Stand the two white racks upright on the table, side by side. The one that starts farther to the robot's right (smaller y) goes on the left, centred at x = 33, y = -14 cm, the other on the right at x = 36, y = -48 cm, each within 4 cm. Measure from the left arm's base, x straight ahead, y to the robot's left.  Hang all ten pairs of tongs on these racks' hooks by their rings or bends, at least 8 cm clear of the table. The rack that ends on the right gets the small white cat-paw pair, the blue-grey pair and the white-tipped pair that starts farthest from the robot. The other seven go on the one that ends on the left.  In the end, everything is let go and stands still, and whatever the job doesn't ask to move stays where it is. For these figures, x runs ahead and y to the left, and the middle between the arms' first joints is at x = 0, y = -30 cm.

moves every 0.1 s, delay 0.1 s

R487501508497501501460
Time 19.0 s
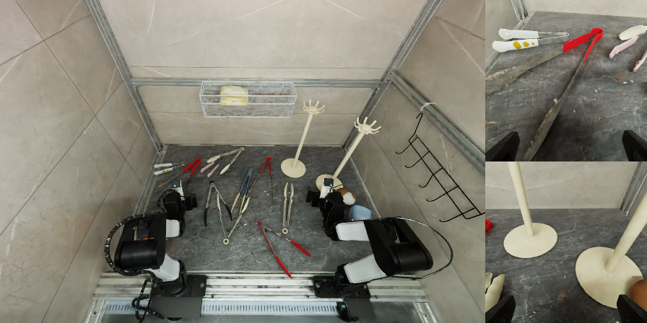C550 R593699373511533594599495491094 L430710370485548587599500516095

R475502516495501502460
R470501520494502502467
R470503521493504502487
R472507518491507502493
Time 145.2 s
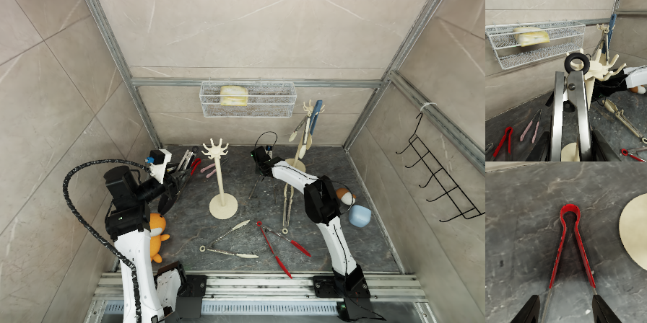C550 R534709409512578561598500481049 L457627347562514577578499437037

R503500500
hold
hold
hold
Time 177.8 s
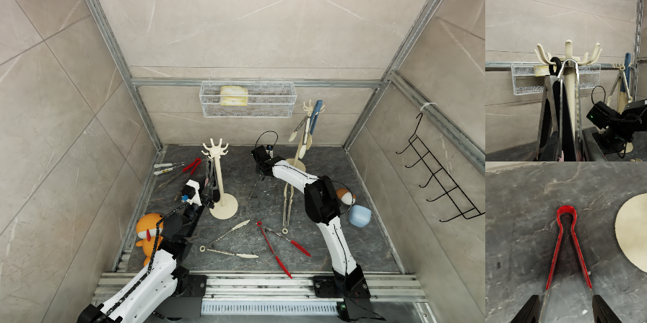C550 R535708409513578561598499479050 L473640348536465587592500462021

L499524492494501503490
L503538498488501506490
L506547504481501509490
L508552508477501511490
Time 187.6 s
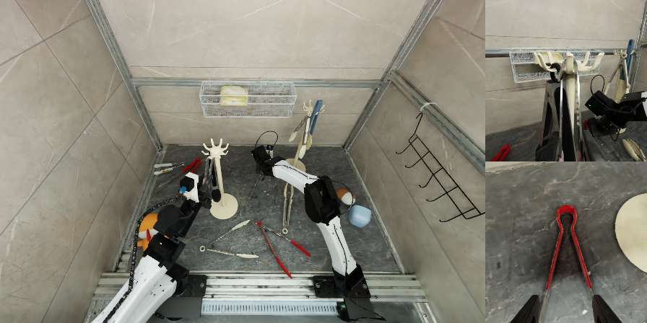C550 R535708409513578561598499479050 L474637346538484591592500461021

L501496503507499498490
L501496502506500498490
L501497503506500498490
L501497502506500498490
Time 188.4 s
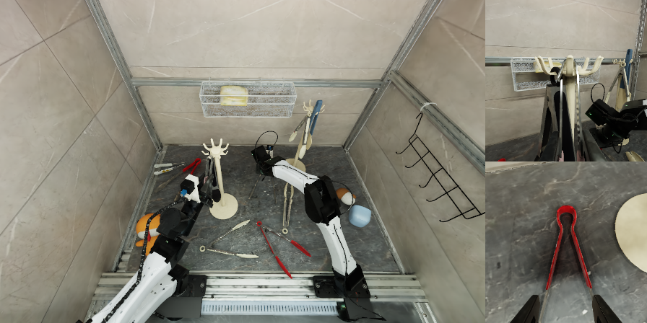C550 R535708409513578561598499479050 L474636347537474589592500461021

hold
L500502502
hold
hold
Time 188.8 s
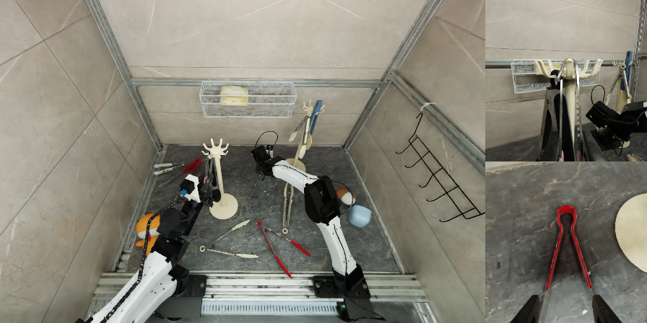C550 R535708409513578561598499479050 L474636348537473589592500461021

hold
hold
L500501500500500500529
L500500500500500500529
L500500500500500500524
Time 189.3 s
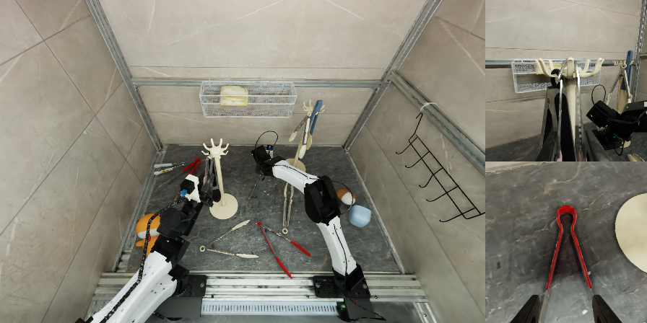C550 R535708409513578561598499479050 L474636348537473589592500462036

hold
hold
hold
hold
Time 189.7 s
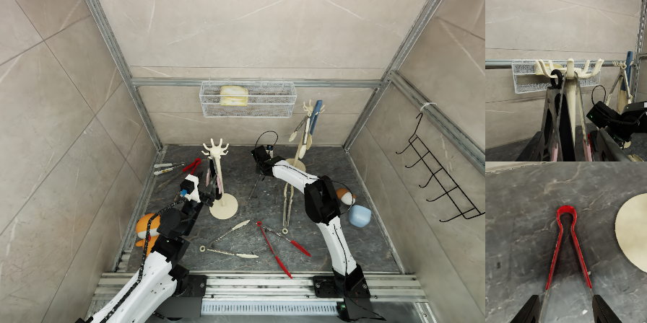C550 R535708409513578561598499479050 L474636348537473589592500462049

hold
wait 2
R500500500500500500521 L495498486
R500500500500500500521 L490495473
R500500500500500500511 L490496475
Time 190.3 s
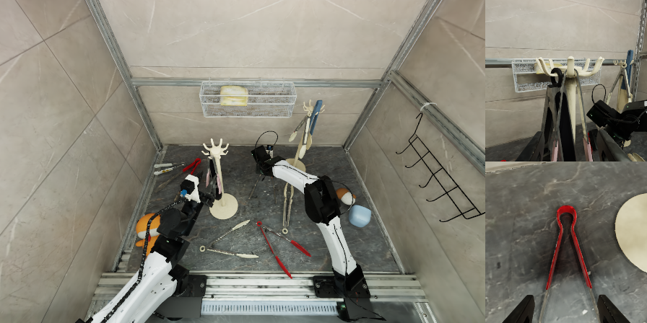C550 R535708409513578561598499479065 L473636346537473589592500462049

L489500484496500503500
L491511499490500508500
L488514504487500510500
L487505501489502510500
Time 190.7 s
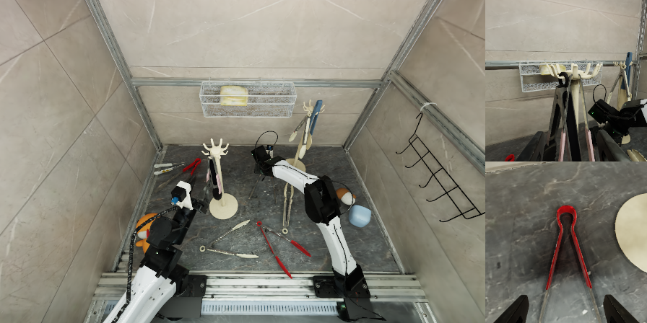C550 R535708409513578561598499479070 L468635341535475590593501464049

L488504501489504509500
L490507502488505509500
L490512505487505509500
L490514507486505509500
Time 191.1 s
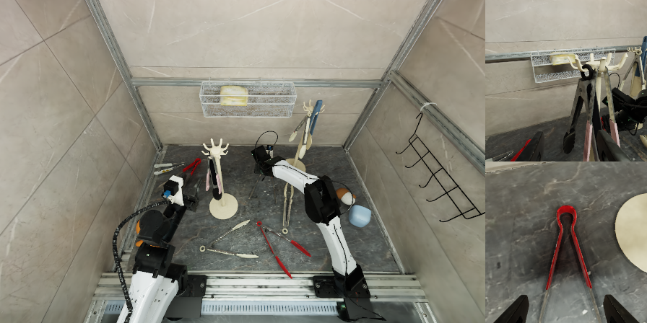C550 R535708409513578561598499479070 L460635343532486594595506468049

L487518512484505509500
L485519516483505509500
L487521521484506509500
L489523524484507508500
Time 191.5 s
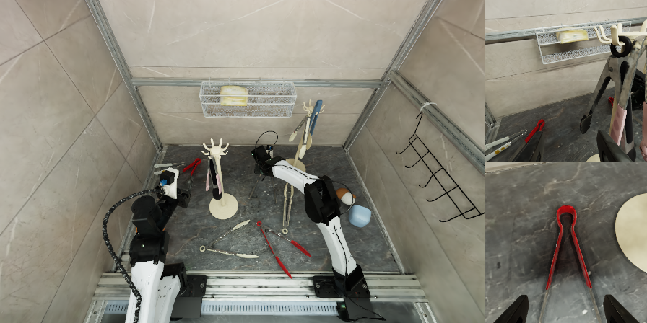C550 R535708409513578561598499479070 L452641349530505595595509469049

L491523526486507508500
L495512516491506506500
L495510516493506505500
L493511519493505505500
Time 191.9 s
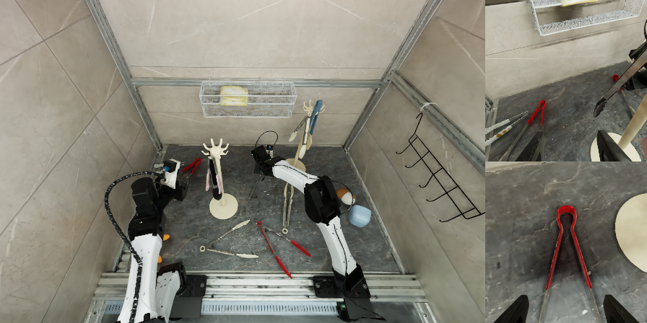C550 R535708409513578561598499479070 L448651359532525591593509465049

L489512526492504506500
L492510521494504505500
L492514520493503504500
L492513521494503504500
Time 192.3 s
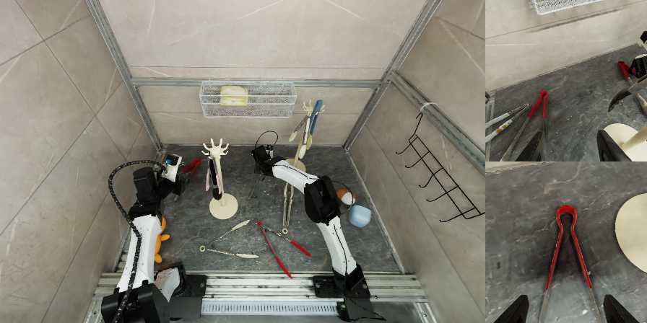C550 R535708409513578561598499479070 L445659367533536587592509461049

L489514528493503505500
L491511522494503504500
L490514521494502504500
L489515522493502504500
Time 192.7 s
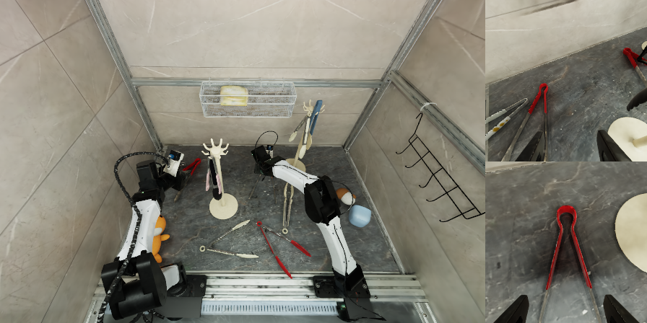C550 R535708409513578561598499479070 L442666374534545582590509458049

L486520528492502504500
L489516521493501503500
L489518520493501502500
L489519521493501502500
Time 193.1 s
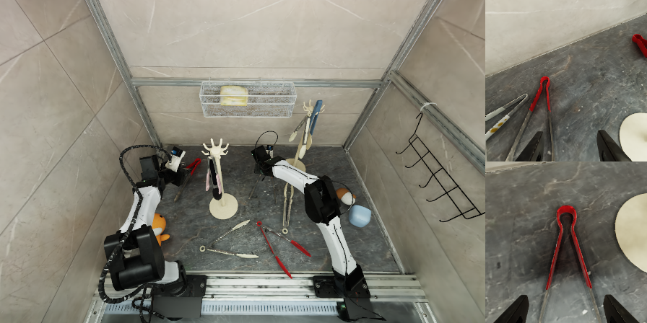C550 R535708409513578561598499479070 L439674382534554577589508455049

L486523528492502503500
L489520520493501502500
R501506504 L489521518493501502500
R503512509500499500500 L489521520493501502500
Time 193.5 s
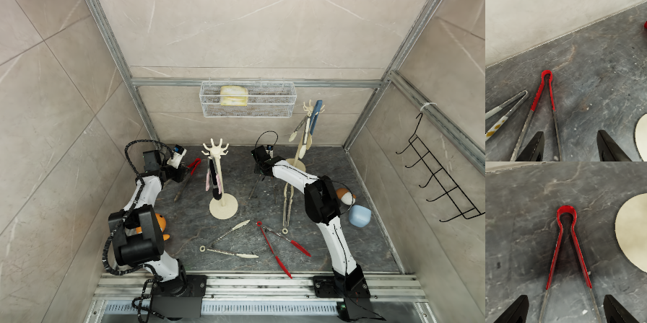C550 R535708409513578561598499479070 L436682389534561572588506453049

R504519514 L486526526492502502500
R504519513 L489522519493501501500
R502519513 L489525516492501501500
R499516514 L489525517492501501500
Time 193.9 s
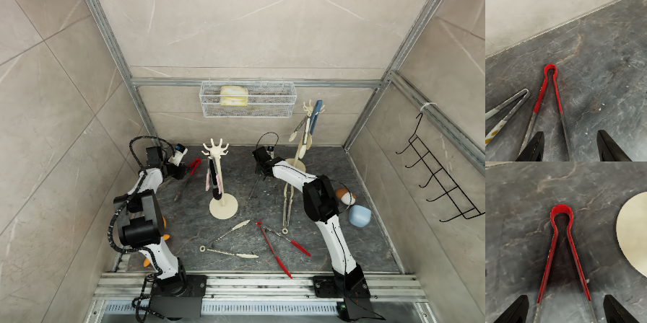C550 R537713411515579560598498478070 L433691397533567567587504452049

R497515515502497501500 L487527523492501501500
R498514513501497501500 L489526516493501500500
R499512511 L491524511493501500500
R498510510 L492519509494501500500
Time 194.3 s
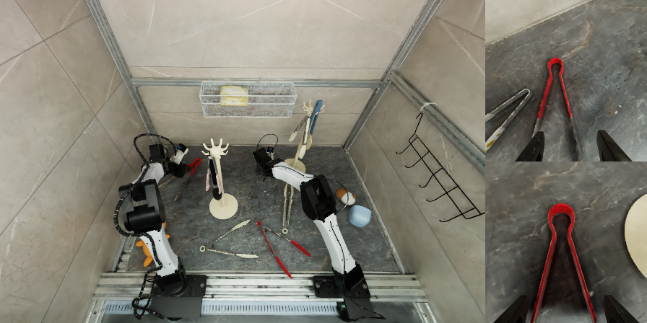C550 R537718414514579560598498479070 L430699403533572562587503450049

R497508509 L492515511495501500500
R497507508 L493515508495500500500
R497507507 L494514505495500499500
R498506507 L495512503495500499500
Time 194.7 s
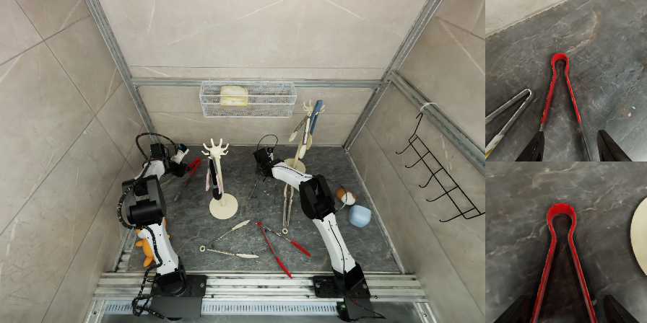C550 R537720415514579560598498480070 L428704407533574559586502450049

R498505507 L495510504496500499500
R498505506 L495510503496500499500
R498506506 L496510503496500499500
R498506506 L496511503496500499500
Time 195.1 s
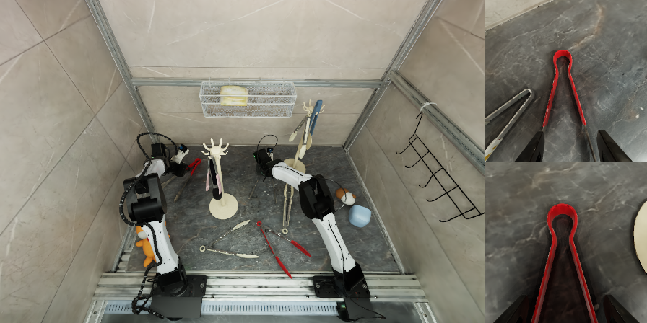C550 R537720416514579560598498480070 L428707408533576557586501449049

R498506506 L496508502497500499500
R498504505 L497506500497500498500
R498503505 L498503499
R498503505 L498502499
